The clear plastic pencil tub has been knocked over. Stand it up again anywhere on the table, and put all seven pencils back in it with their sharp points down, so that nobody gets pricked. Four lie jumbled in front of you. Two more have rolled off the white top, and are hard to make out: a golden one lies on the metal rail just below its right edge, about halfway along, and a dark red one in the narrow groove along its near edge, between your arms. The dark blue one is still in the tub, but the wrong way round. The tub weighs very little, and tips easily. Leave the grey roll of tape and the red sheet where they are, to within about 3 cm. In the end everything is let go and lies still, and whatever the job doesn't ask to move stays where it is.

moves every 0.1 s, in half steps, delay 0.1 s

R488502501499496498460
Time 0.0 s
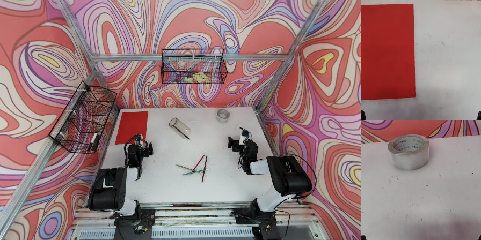C552 R592713378501535594600504498093 L437709370504543590600495498093

R477502502496494498460
R448504503492484496460
R423504507487476492472
R408498510487472489482
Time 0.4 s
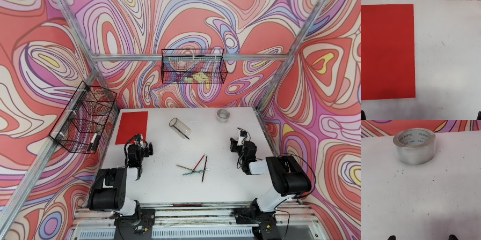C552 R586715377496539592600503503030 L437709370504543590600495498093

R405494512487470489500
R414496508489472491500
R416498507486472491500
R412502505486470491500
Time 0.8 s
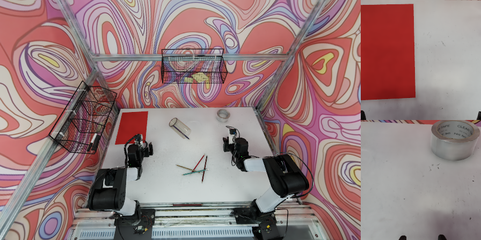C552 R573716378484546588598499518027 L437709370504543590600495498093

R415502505486472491500
R411508503483470490500
R410516502480470490500
R414522501480470490500
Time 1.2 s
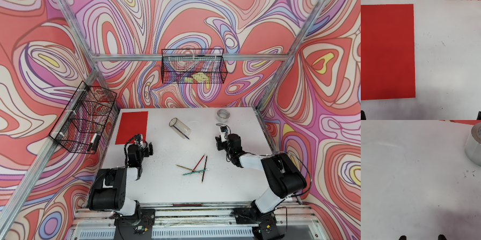C552 R559714380474551582595497532027 L437709370504543590600495498093

R412524498479470488500
R409524497479468488500
R412520498482470489500
R410518496482468489500
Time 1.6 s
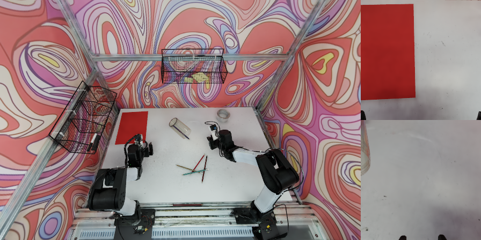C552 R546716381465559573589496546027 L437709370504543590600495498093

R415520495480470490500
R418520496480470490500
R440518492484478492500
R450520489487480492500
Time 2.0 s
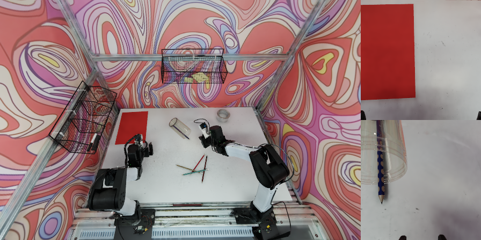C552 R534717382459565563582496557027 L437709370504543590600495498093

R457518489487482492500
R455514496488482494500
R455510496492484496500
R461508494492486496500
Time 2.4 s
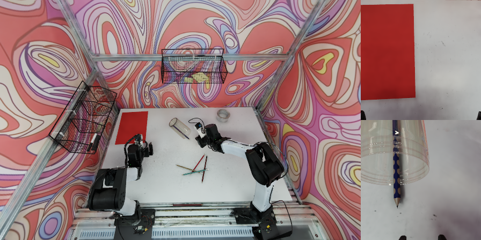C552 R529718382457569558578497562027 L437709370504543590600495498093

R470510492493488498500
R471508494493488498500
R472508496493488498500
R469506498495488496500
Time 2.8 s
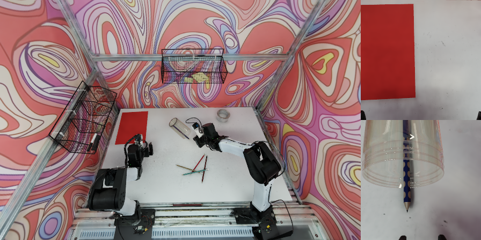C552 R526719381456571554576497565027 L437709370504543590600495498093

R468506496496488498500
R474506494496490498500
R481506494497492500500
R485506496497494500500
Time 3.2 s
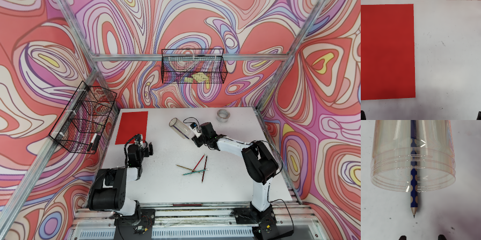C552 R524719381455573552574497567027 L437709370504543590600495498093

R486504498
R486504498
R486504498
R489502498
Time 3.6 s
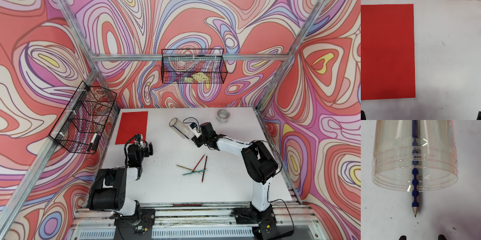C552 R523720381455573552573498568027 L437709370504543590600495498093

R492500499
R496500501
R498500501
hold
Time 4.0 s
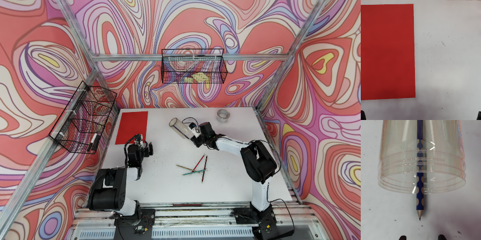C552 R522720381454573551572498569027 L437709370504543590600495498093

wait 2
R497502502
R494504505
R485508511
R479510518500498500500
R475516520
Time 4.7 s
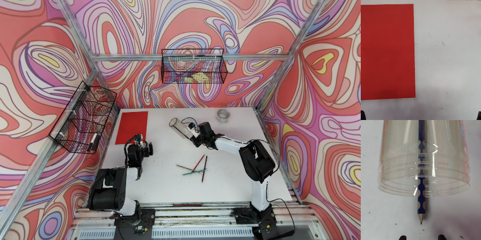C552 R520721382454573550572498570027 L437709370504543590600495498093

R475520523
R479524518
R482524516
R489516513
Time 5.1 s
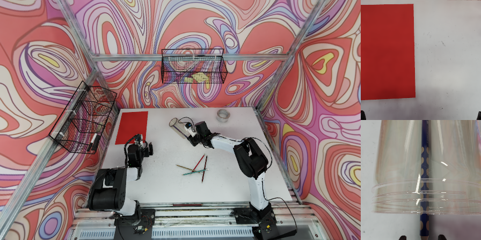C552 R516725385453574549571498571027 L437709370504543590600495498093

R492510513
R493506515
R492504516
R493502515
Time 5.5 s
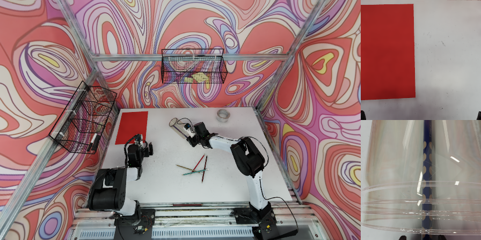C552 R516728386454575548571498571027 L437709370504543590600495498093

R494502512
R494504512
R494502512505502504500
R497502512
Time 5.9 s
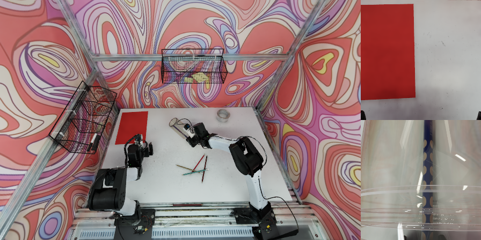C552 R515730386454574548570498571027 L437709370504543590600495498093

R497500510
R499500508
R500500507
R500500507
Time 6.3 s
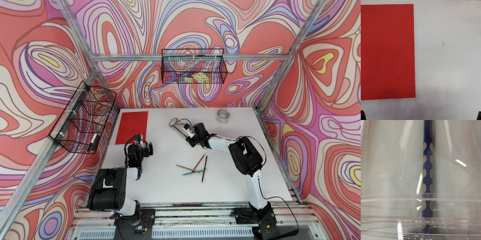C552 R515730387453574548570498571027 L437709370504543590600495498093

R499500506
R501500504
R501500504
hold
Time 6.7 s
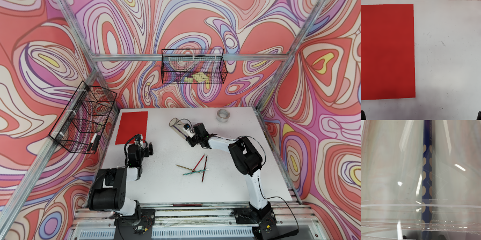C552 R514730387453573549570498571027 L437709370504543590600495498093

hold
hold
hold
R503500500500500500474
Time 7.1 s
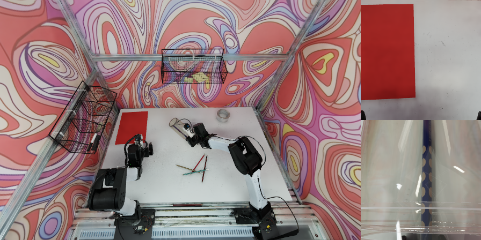C552 R514730387453573549571498571027 L437709370504543590600495498093

R503500500500500500474
R503502500499500498491
R503502498499500498493
R504502499499500498493
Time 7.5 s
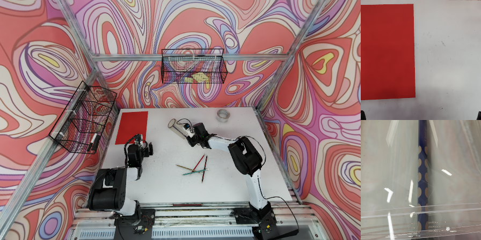C552 R514730388452573550571498570008 L437709370504543590600495498093

R504502499499500498493
R503496498
R503492498
R507478492
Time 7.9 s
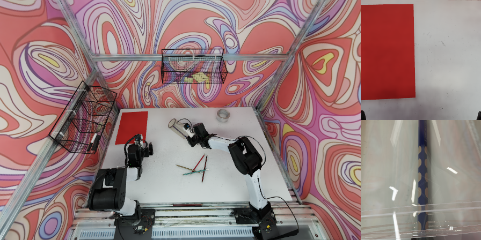C552 R514730387453573550571498570008 L437709370504543590600495498093

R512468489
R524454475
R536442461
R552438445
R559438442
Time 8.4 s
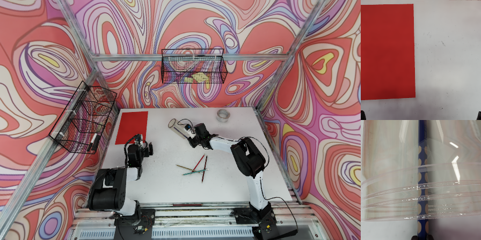C552 R518727382454575548571499570008 L437709370504543590600495498093

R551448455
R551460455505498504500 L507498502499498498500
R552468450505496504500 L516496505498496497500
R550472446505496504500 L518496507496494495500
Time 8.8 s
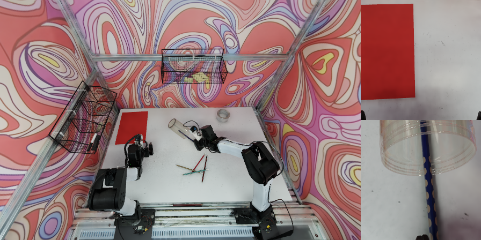C552 R527723373455576548572499569000 L438709370504544590600495497093

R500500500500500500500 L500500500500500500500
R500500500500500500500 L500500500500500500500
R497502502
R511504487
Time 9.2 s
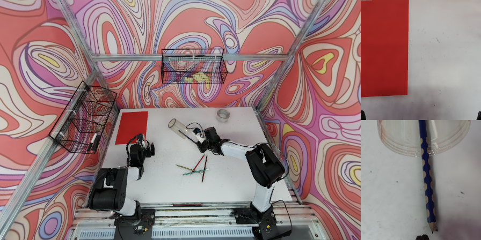C552 R530724372456577547572499569000 L440710370505545589600495497093

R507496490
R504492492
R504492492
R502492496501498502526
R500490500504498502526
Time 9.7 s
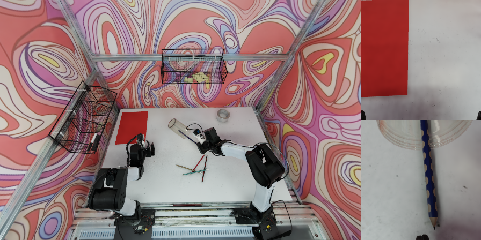C552 R530725371457577546572499569008 L440710370505545589600495497093

R491488511505494504517
R484486519508490507500
R478490528510486507500
R473492537511486509500
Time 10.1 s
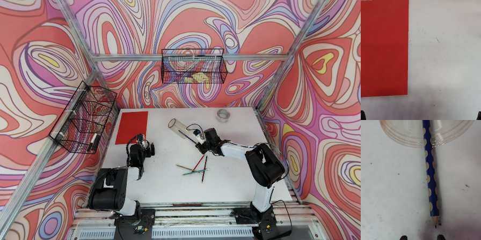C552 R530725372455576546571499571025 L440710370505545589600495497093

R473504542510488507500
R476508535508490507500
R480506527506492505500
R484504522506494505500
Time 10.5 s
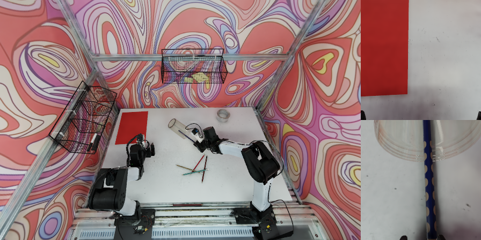C552 R527727376452575546568499573025 L440710370505545589600495497093

R485502523506494505500
R485506523505494506500
R487504519504496505500
R490504517504496505500
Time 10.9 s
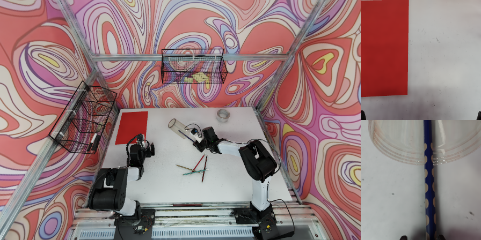C552 R526729377452575546568499574025 L440710370505545589600495497093

R489506515505496504500
R489504515505496504500
R491504514504496505500
R492502513
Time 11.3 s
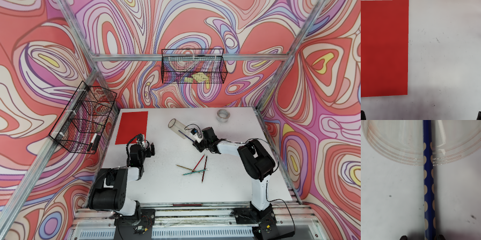C552 R526730378451574546567498574025 L440710370505545589600495497093

R493502510
R493502510
R494502509
R496502508
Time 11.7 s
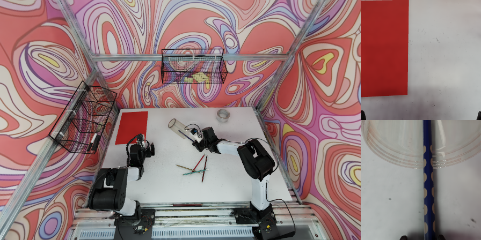C552 R525730379450573546567499574025 L440710370505545589600495497093

R498502504
hold
hold
hold
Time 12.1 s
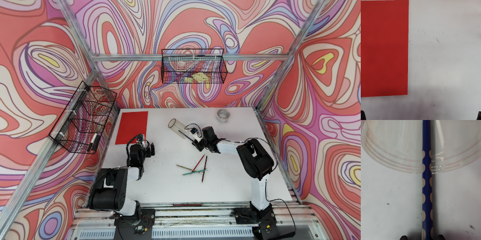C552 R525730379449572546566499575025 L440710370505545589600495497093

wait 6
R500502497499500498475
R502502499499500498475
R502504499499502498491
R502502499499502498493
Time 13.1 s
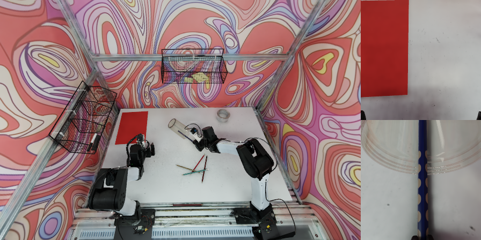C552 R525730379449572546566499575008 L440710370505545589600495497093

R502502499499502498493
R502502499499500498493
R503498498
R502492496
R507478492
